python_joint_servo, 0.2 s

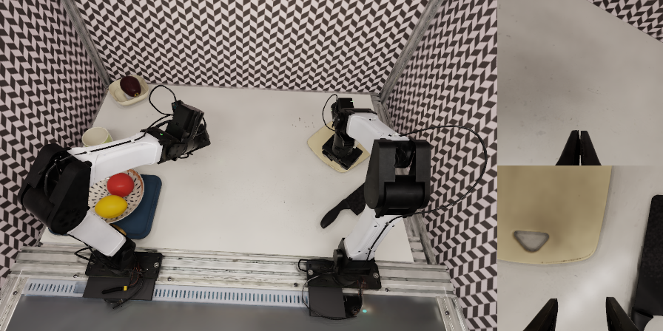R joints 3 99 69 -52 10 45, 335 -320 78, 14 -19 -97, -69 -73 4, 43. L joints -32 86 54 -14 -16 -46, 369 133 132, 70 -11 -71, 21 -91 35, 0. Camera -193 -28 844, 55 0 -84, 4 -100 3
right.servo_j([0.051, 1.729, 1.201, -0.910, 0.174, 0.781])
right.gripper.move(0.043)
left.servo_j([-0.560, 1.509, 0.938, -0.240, -0.281, -0.795])
left.gripper.move(0.000)

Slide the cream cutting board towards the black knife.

right.servo_j([0.026, 1.905, 1.440, -1.032, 0.054, 0.731])
right.gripper.move(0.044)
left.servo_j([-0.607, 1.610, 1.096, -0.416, -0.183, -0.946])
